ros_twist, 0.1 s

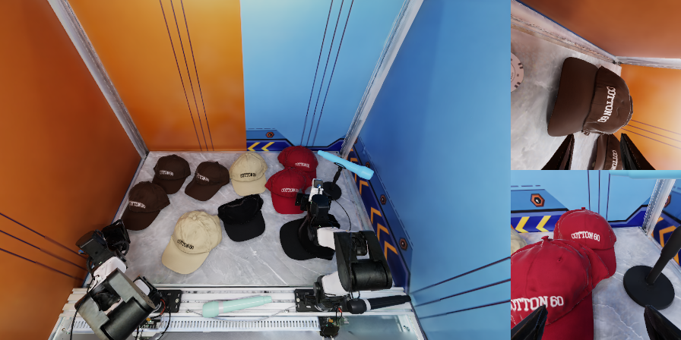R 391 -312 119, 94 -12 -32, -13 -99 1, 90. L 244 472 100, 85 29 -44, 43 9 90, 46. Camera -134 -64 891, 65 0 -76, 0 -100 0

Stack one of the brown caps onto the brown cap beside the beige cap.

right_twist: {linear: {x: 0.000, y: 0.000, z: 0.000}, angular: {x: 0.00, y: 0.00, z: 0.00}}
right_gripper: {position: 0.090}
left_twist: {linear: {x: 0.015, y: 0.012, z: -0.041}, angular: {x: 0.01, y: 0.05, z: 0.02}}
left_gripper: {position: 0.046}
